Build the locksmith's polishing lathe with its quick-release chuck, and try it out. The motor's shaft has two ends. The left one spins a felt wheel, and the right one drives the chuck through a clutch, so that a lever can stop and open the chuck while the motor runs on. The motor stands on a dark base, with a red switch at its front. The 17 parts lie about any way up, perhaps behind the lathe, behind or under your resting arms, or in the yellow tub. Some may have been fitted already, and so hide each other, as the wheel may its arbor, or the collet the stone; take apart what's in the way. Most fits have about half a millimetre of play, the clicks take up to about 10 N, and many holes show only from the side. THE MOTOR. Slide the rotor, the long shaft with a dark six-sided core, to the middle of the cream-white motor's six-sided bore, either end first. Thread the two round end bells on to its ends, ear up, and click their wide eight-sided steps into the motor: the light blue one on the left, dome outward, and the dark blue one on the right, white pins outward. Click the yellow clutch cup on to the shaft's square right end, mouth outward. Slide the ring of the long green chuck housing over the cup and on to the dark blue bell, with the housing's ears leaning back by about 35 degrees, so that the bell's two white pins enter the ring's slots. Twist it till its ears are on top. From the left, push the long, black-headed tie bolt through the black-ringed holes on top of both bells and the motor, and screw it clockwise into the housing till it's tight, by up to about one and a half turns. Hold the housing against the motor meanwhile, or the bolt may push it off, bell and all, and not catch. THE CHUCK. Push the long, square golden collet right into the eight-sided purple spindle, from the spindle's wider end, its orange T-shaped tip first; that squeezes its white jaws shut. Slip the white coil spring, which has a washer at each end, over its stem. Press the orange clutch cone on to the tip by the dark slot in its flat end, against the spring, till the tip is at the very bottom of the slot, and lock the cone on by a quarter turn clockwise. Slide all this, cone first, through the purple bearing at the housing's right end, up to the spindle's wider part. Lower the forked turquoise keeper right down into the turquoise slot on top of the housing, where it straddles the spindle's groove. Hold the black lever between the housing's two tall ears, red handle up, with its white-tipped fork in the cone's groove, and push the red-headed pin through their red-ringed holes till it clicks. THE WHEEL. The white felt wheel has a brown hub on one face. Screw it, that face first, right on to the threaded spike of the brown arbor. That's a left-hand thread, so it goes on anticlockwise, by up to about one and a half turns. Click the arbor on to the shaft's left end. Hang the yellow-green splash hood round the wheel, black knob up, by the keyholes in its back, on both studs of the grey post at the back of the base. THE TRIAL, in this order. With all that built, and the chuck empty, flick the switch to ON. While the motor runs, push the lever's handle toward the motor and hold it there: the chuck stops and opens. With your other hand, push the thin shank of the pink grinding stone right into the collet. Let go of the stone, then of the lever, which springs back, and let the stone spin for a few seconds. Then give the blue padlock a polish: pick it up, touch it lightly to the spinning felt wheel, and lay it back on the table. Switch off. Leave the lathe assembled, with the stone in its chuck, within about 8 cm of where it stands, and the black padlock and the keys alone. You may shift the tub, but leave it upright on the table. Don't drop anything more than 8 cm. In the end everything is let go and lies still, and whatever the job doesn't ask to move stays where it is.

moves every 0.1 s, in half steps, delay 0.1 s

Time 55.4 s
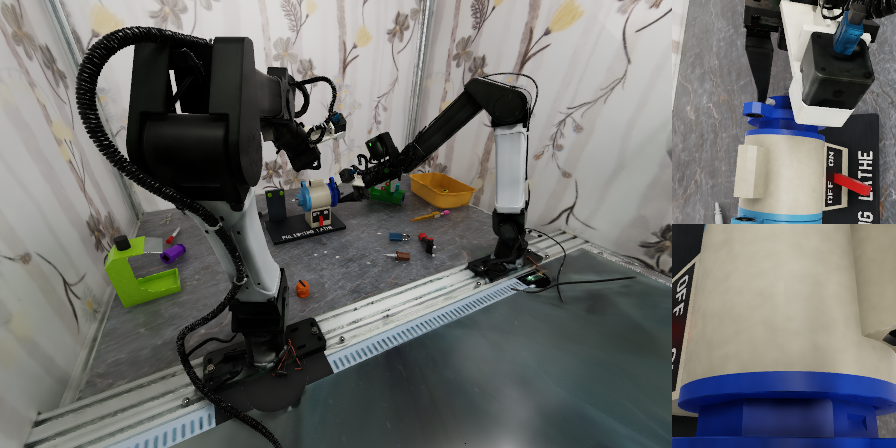C529 R499584448414550512469431565050 L489553419537564568539556427023

R491500502
R494498502
R496500501
R500500500500500500490
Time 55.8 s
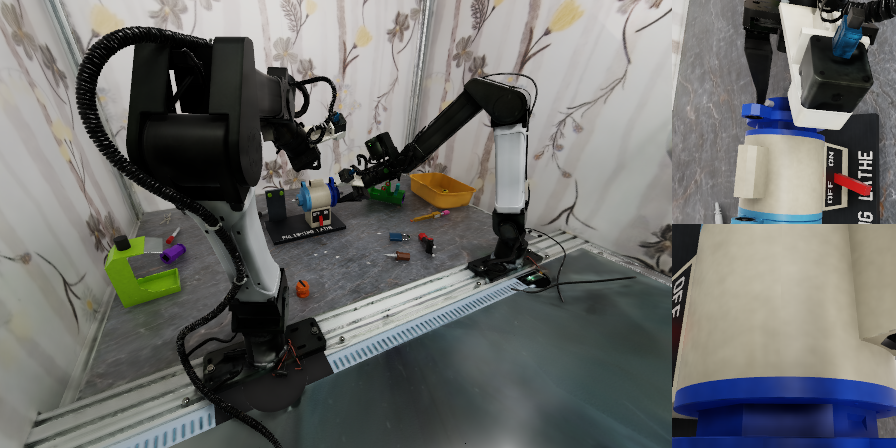C529 R499584448414550512469430565050 L489553419537564568539556427023

hold
R502500499
R504498499
R506498498
R506498498
R493488482501494504490
R483482470501488507490
R475474461502484512490
R478476464501484510490
R474470456500480513490
R469466450500476516490
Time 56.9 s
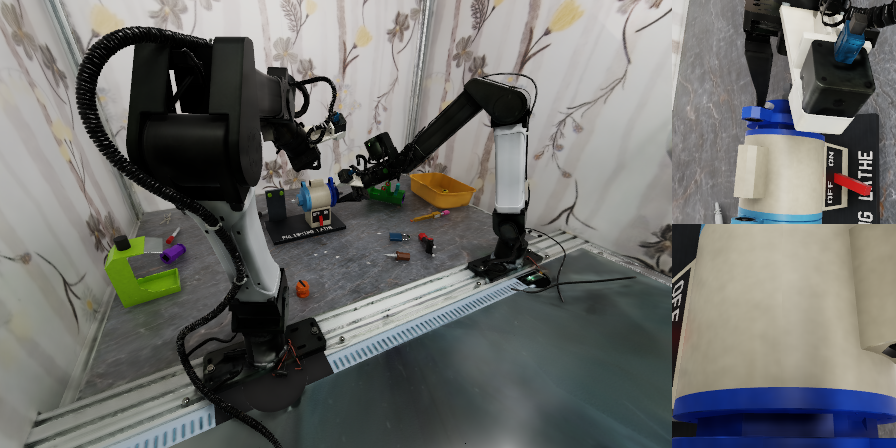C529 R498584448414550513469430564050 L489553419537564568539556427023

R465464446500474516490
R463460443501472517490
R463458440501472517490
R464456439500470518490
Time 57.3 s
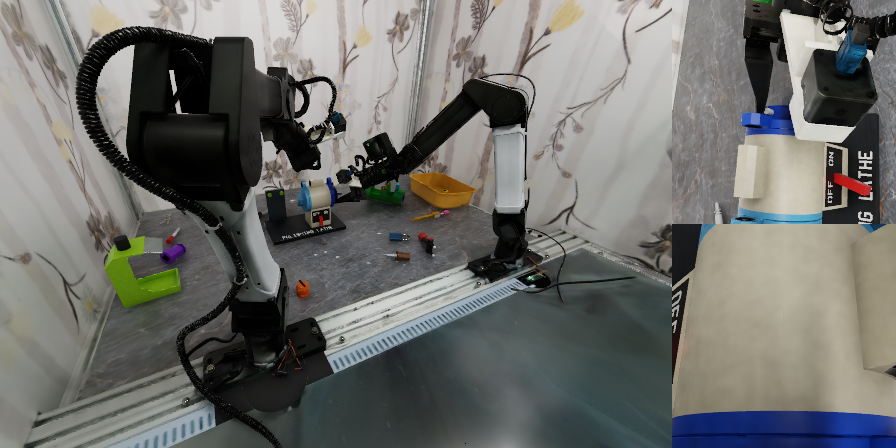C529 R497584447414549513469429564050 L489553419537564568539556427023

R462454433501468520490
R459452432501468520490
R461452431501468520490
R461452431501468520490
R461452431501468520490
R459452432501468520490
R459452432501468520490
R459452432501468520490
R461452431501468520490
R459452432501468520490
R459452432501468520490
R459452432501468520490
R471464449500476516490
R482476466501484510490
R495486481499492506490
R505498496500500500490
R503498495500498500514
R503498495500498500511
R502498493500498500510
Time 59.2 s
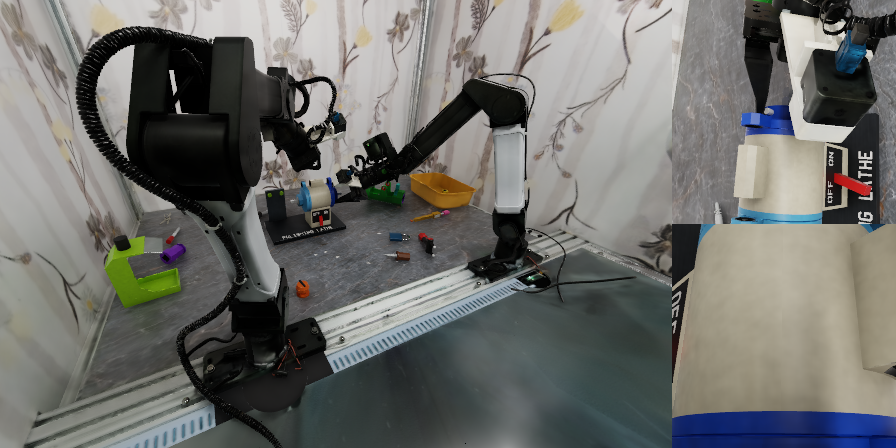C529 R497584447413548513470429564060 L489553419537564568539556427023

R505500496
R506500498
R506500498
R506500498
R505502496
R533488496 L475506492498490501500
R560476494499502498500 L452512483498482504500
R586466494497504497500 L433516475497474505500
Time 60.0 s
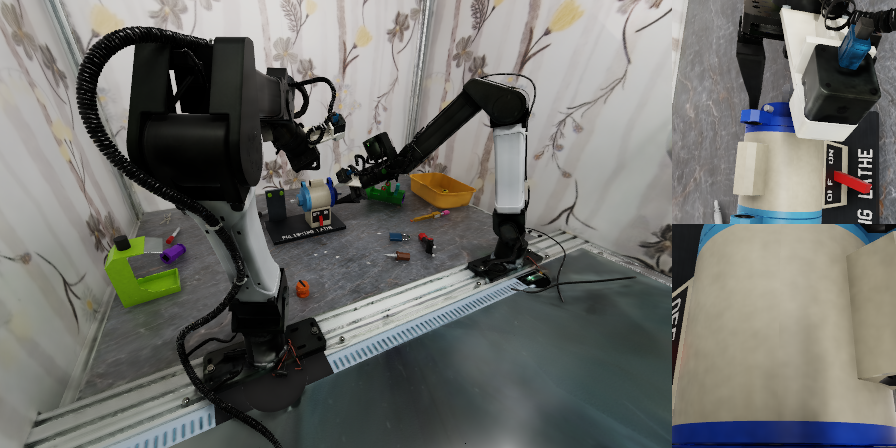C529 R499582446413548512470429563060 L487556418534565568541555427023

R570478496 L451502479501480504500
R571492504491510492500 L447500477501480504500
R578510506483518488500 L437506472499476506500
R582518505478520487500 L430512470497474505500
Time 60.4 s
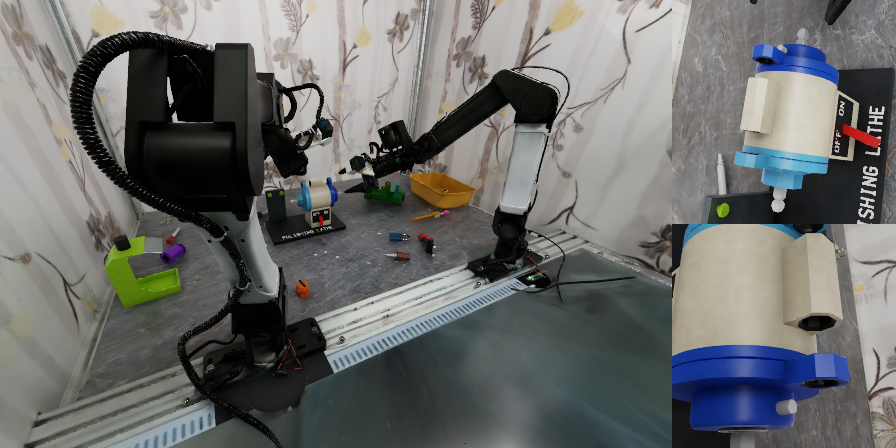C529 R508574447413547516474428564060 L477557415524566571548556432023

R582514515475526489500 L428512466498470507500
R578516518474530491500 L425514466498470507500
R574528517473530489500 L429514468497472505500
R575532518471534487478 L426512468497470505500
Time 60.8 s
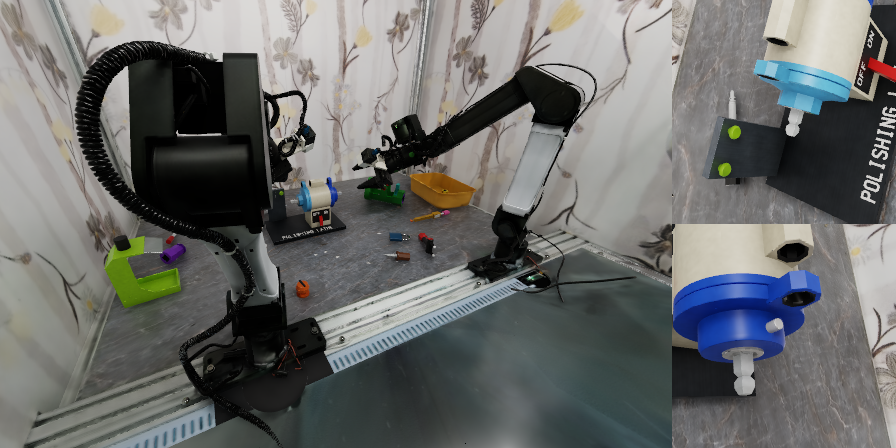C529 R518571450416549523481434573060 L464560411511567573557556440023

R578532521470536489478 L425514466496470508500
R575532521473534489488 L431514467496472508500
R578532521473534489500 L428514466496472508500
R578534521471536487500 L426512468496472508500
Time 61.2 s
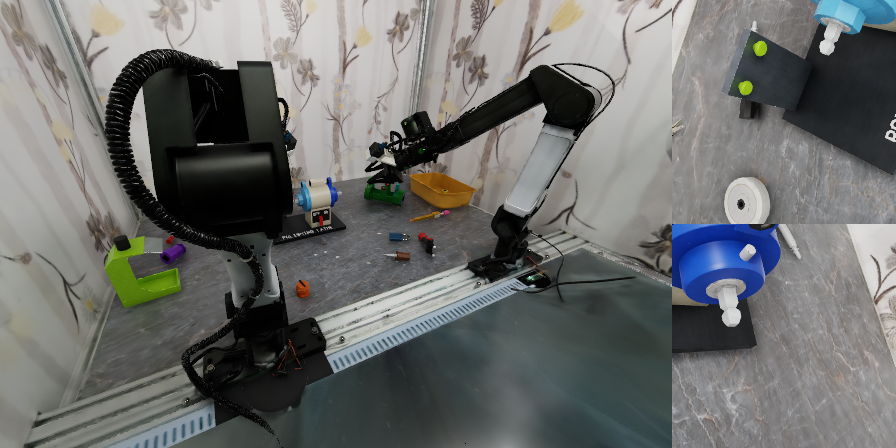C529 R527571454420552530492442581039 L452563407497569573564557449023

R574534517471534487500 L432512468498474507500
R582536520470538489500 L456504479501484507500
R592536522467542488500 L481496490501494507500
R601536528464546488500 L496488498502500506500
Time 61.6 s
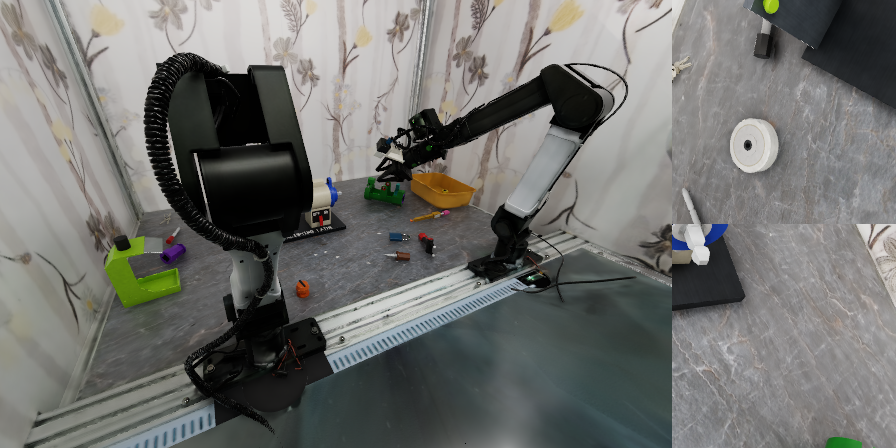C529 R535571458426557535502449586039 L444566403488571570569556455023

R604536525461548488500 L498488501504502507500
R600534523461548488500 L500488500504502505500
R599528525463548490500 L500488500504502505500
R597520529467548491500 L500488500504502505500
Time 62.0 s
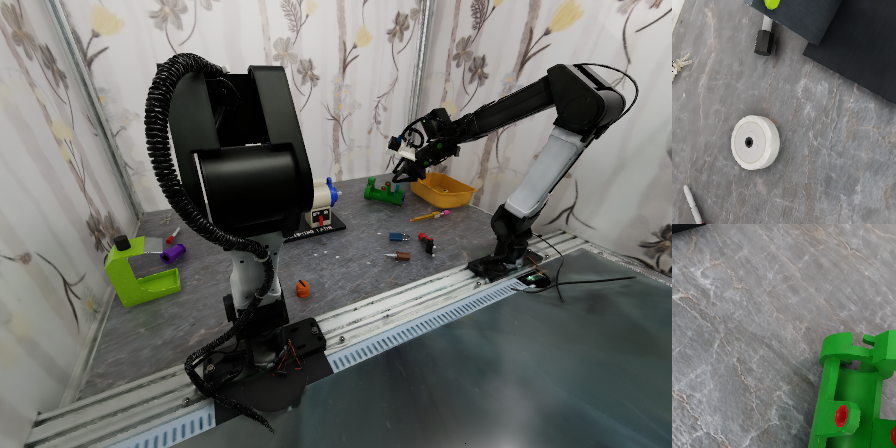C529 R551575464438566542523465591039 L444565403488570570569557455023

R598518527467546491500 L498490501
R597520526467546491500 L498494501
R597524523464546491500 L500496503
R596532521464546491500 L500496503
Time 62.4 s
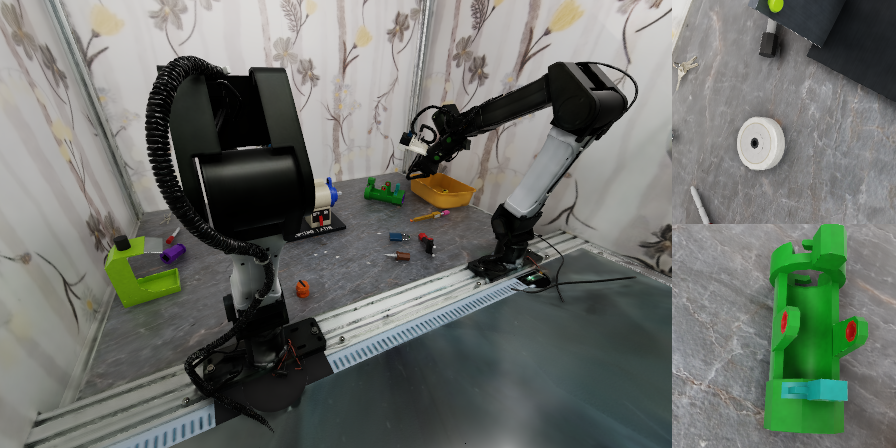C529 R563574470448572546541474587039 L444565402487570571568558455023

R596540519461546491500 L498496501
R597540516461546491500
R596538519461546491500
R597536516461546491500
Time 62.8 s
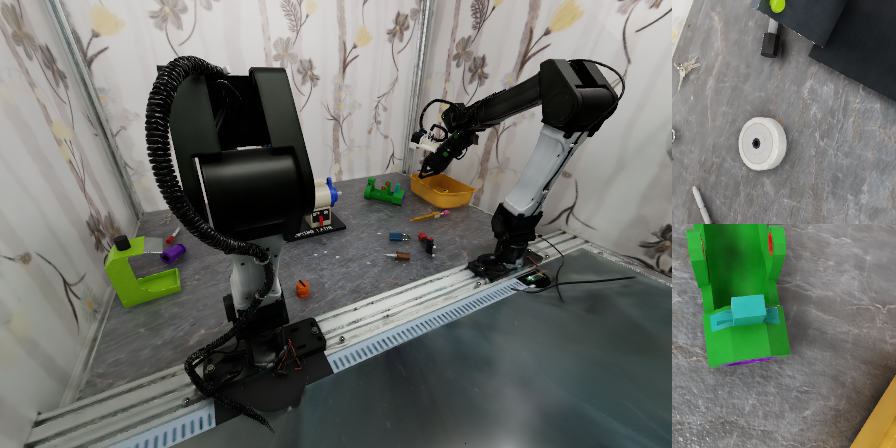C529 R578577476461580546562485577039 L443565403487569571568558455023

R595538514461546491500
R596540511460548492500
R597542510460548492500
R592542507461544494500
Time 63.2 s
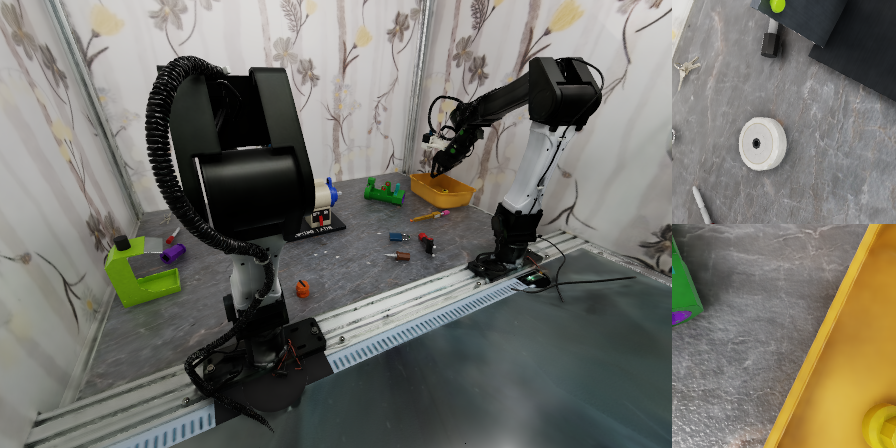C529 R592580483473587542578494563039 L443565403487569571568558455023

R584542500464540494500
R569538495468534493500
R547532487475522495500
R540530485478518495500
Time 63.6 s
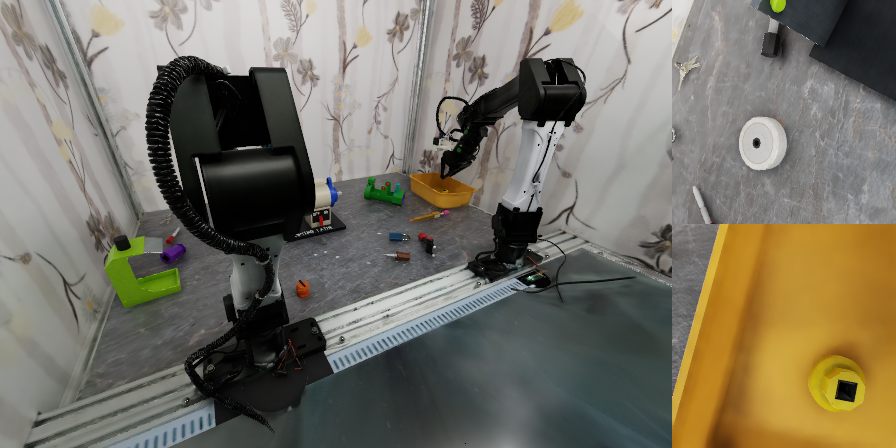C529 R601583486480591537586498550039 L443565403487569571568558455023

R538528486478518495500
R541530489478518495500
R538530489479516497500
R534530485479514497500
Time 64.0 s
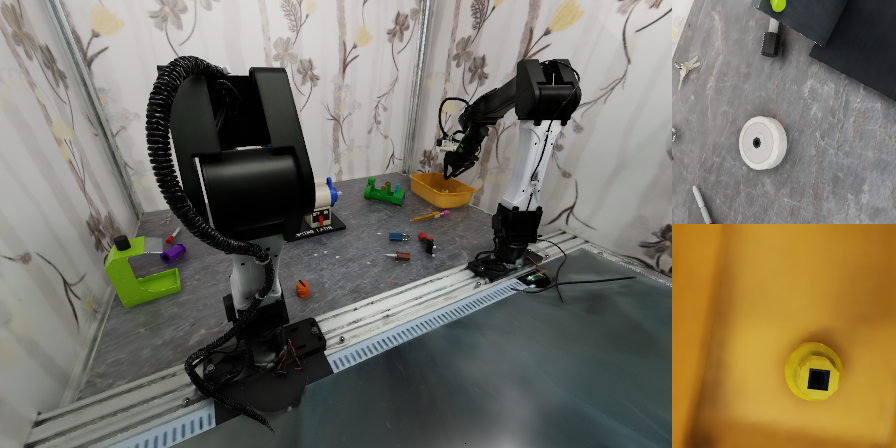C529 R606584487484593534590500543039 L443565403487569571568558455023

R531528484481514495500
R530526486481514495500
R530526486482514497500
R527524483482512497500
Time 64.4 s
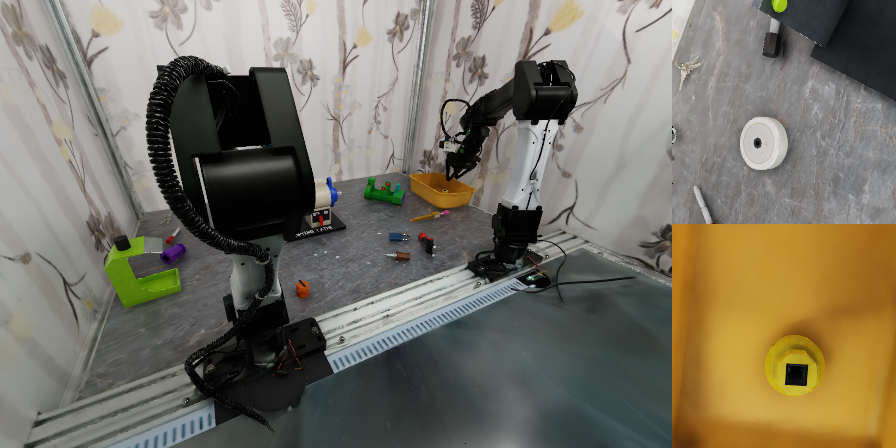C529 R608585488486594532592501540039 L443564403487569571568559455023

R523522481485508497500
R516520479485506497500
R515520480485504497500
R515520480485504497500
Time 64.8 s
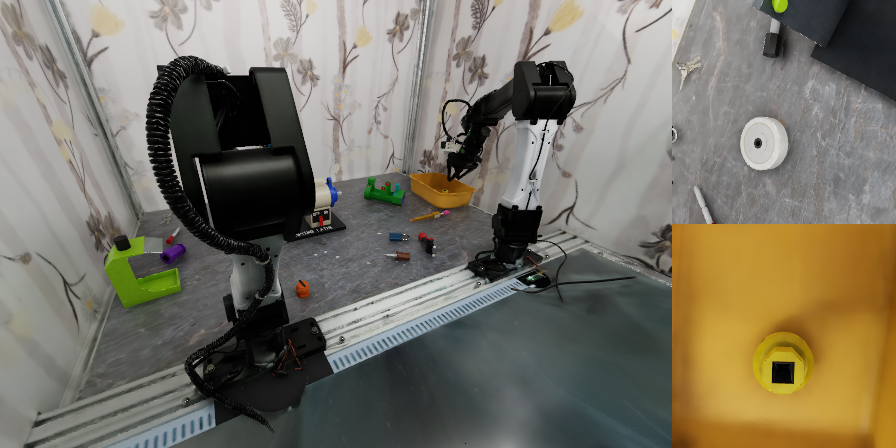C529 R609586488487594531593501537039 L443564403487569571568559455023

R515520480486504499500
R513518481487504497500
R507512486492502499500
R501506492
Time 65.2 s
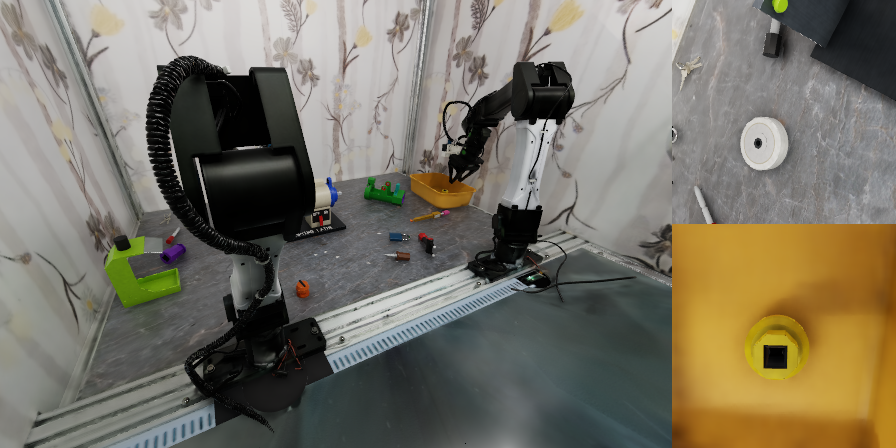C529 R611588486488596526593502535039 L443564403487569571568559455023

R500504497
hold
hold
hold
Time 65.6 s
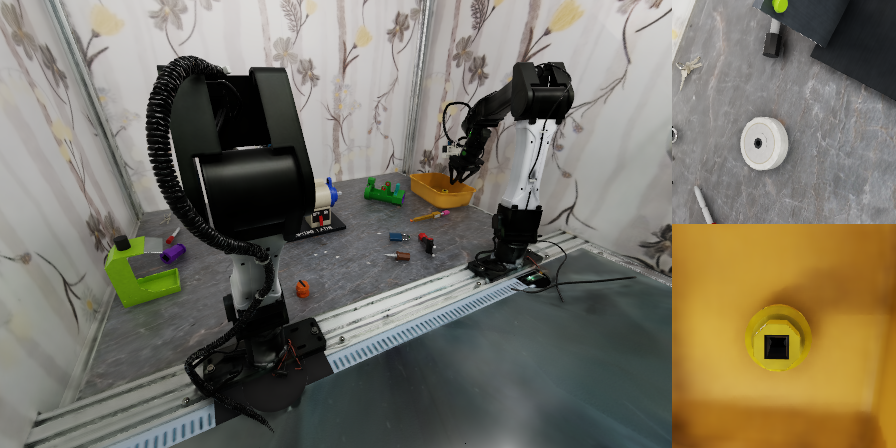C529 R611588486488596525594503535039 L443564403487569571568559455023

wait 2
R492514515
R483530530
R476540543502498499500
R474534547506498498500
R473520546509498498500
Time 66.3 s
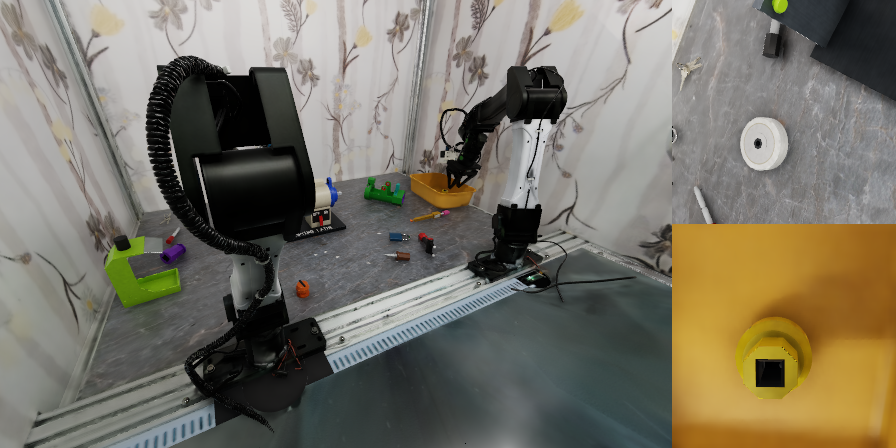C529 R610596489488597522594504535039 L443564403487569571568559455023

R480514538512498498500
R486512530510500499500
R488514523507500499500
R487518516
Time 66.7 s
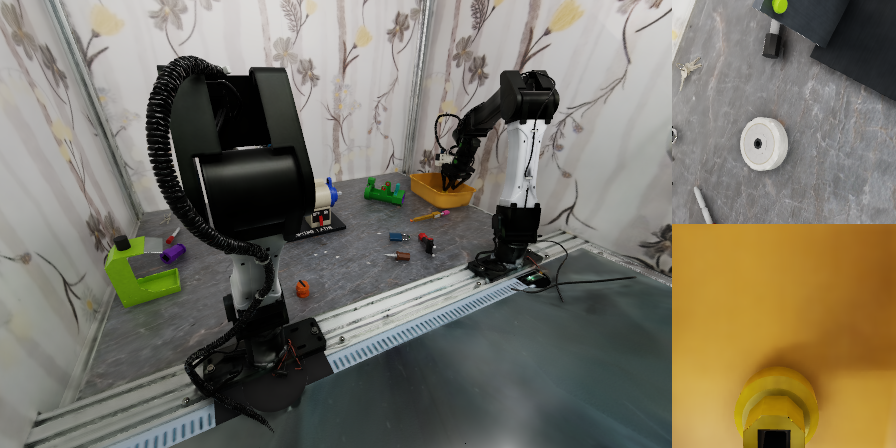C529 R608598493488596525594502535039 L443564403487569571568559455023

R488518510
R488518510
R488520507
R488522505
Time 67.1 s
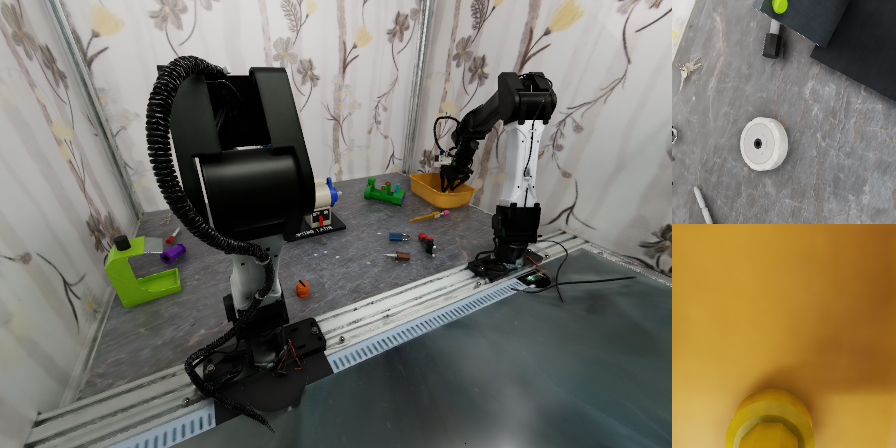C529 R608600495489596526594502534039 L443564403487569571568559455023

R488518502
R487514497
R488512495500498500461
R488510495499498498461
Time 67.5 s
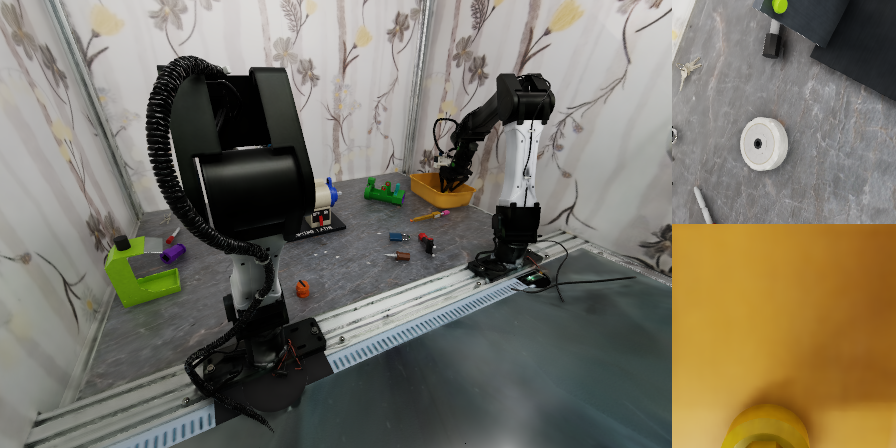C529 R608601496489596527594502534030 L443564403487569571568559455023

R488512495499498498480
R489512493499498498480
R489512493499496498480
R489512493
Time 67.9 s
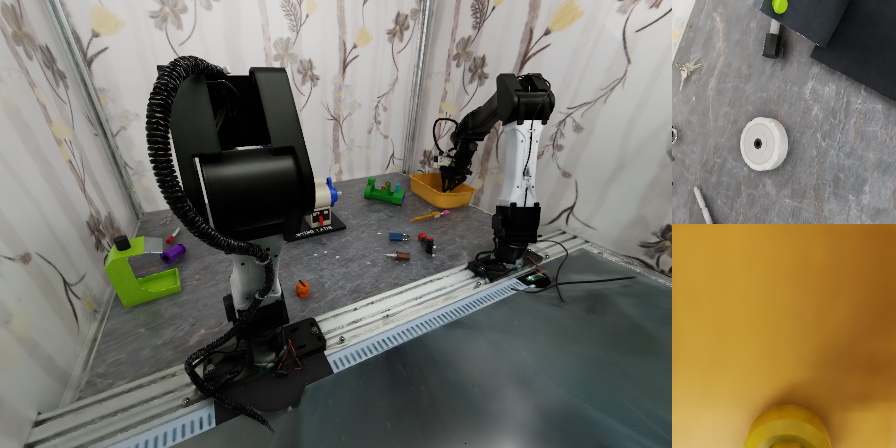C529 R608601496489596527594501534021 L443564403487569571568559455023

R489512493
R489512493
R491512492
R492512491
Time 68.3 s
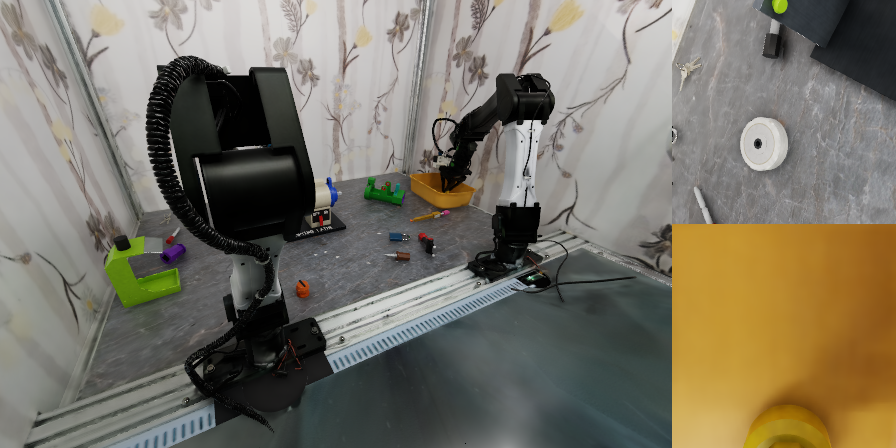C529 R608600496489596527594501535021 L443564403487569571568559455023

R492512491
R492512491
R492512491
R494496492 L530506498506498492500
R495478494 L560510497513498487500
R496462495498498501490 L586516494517498480500
R496460495 L567522493513496481500
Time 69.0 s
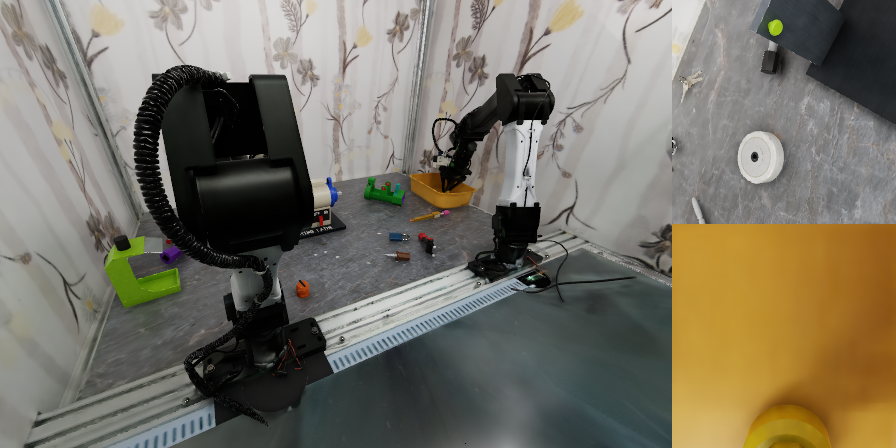C529 R608600495489596526594501535021 L452563402492565576568559457023

R500444503 L556524495512490480500
R499434506506500501490 L557526497513486478500
R502422509507500499490 L573528494516486476500
R502430506508500501490 L551520496513486481500
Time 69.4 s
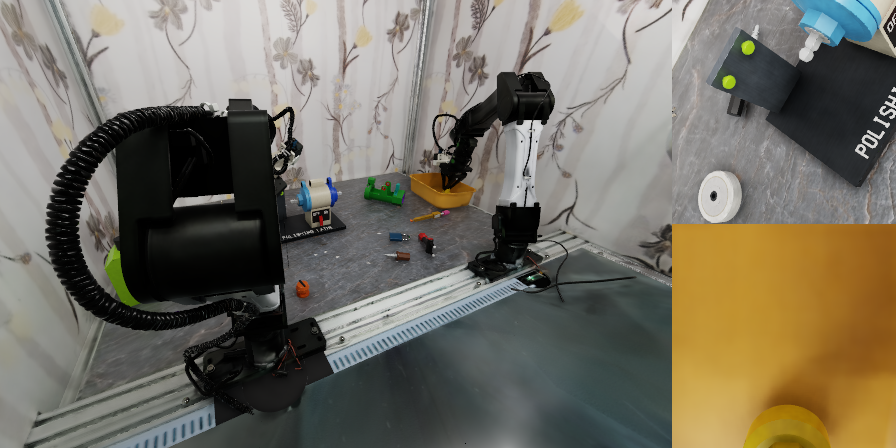C529 R608597496489596524594502535021 L465566401500560580573554459023

R492418494507496502490 L544516500515482480530
R482408478505490503490 L545518501518480477530
R473396471505486503490 L566526497519482476516
R472408476505488503490 L543518498515482480500
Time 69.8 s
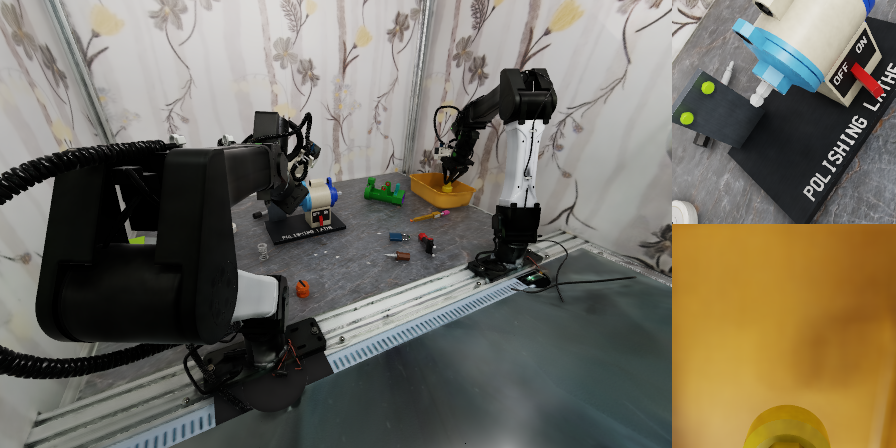C529 R607590494489596524593502536021 L475568400505555584578550463052

R458430462504480507490 L537510503517476480500
R445452447501476510490 L541508505520474478500
R432462431499470511490 L562518500524478475500
R443470438498474510490 L538514502519478479500
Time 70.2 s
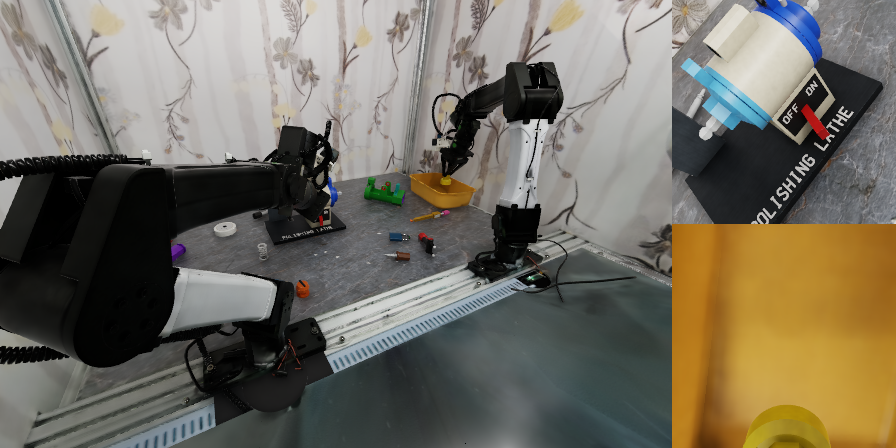C529 R602583490486596524590503543021 L488570399509548587583545466052

R443472438498474510490 L531508506519474479500
R443474438499472511490 L535504507522474476500
R433476426497468513490 L560512500525478474500
R444474440499474511490 L537512500519478479500
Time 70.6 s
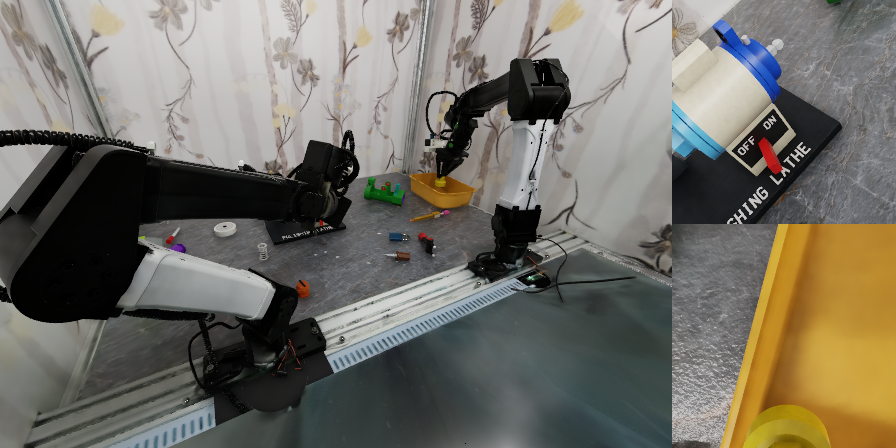C529 R592581480480596518583507555021 L502572398512539591588539471052

R444472440497474513490 L534504503522476476500
R443476435497474513490 L538496505527474473500
R433478423495470512490 L558508498527478473500
R446478435496474511490 L539508496520480478500
